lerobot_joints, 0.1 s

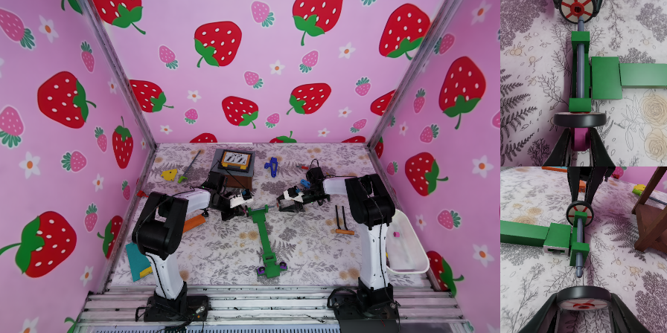R joints 12 129 76 -24 -66 -87, 374 -68 28, -8 92 -39, 97 16 19, 49. L joints -17 107 58 -19 35 56, 340 100 32, 11 -63 -77, -98 -18 0, 17. Camera -122 61 885, 64 0 -77, -1 -100 -1
{"right_j1.pos": 12.2, "right_j2.pos": 128.6, "right_j3.pos": 75.5, "right_j4.pos": -24.3, "right_j5.pos": -65.8, "right_j6.pos": -87.5, "right_grip.pos": 52, "left_j1.pos": -16.9, "left_j2.pos": 106.6, "left_j3.pos": 58.3, "left_j4.pos": -18.9, "left_j5.pos": 34.8, "left_j6.pos": 55.7, "left_grip.pos": 19}

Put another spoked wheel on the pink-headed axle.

{"right_j1.pos": 12.9, "right_j2.pos": 128.7, "right_j3.pos": 75.5, "right_j4.pos": -24.4, "right_j5.pos": -66.6, "right_j6.pos": -86.3, "right_grip.pos": 7, "left_j1.pos": -16.6, "left_j2.pos": 106.7, "left_j3.pos": 58.4, "left_j4.pos": -19.4, "left_j5.pos": 34.8, "left_j6.pos": 56.1, "left_grip.pos": 4}
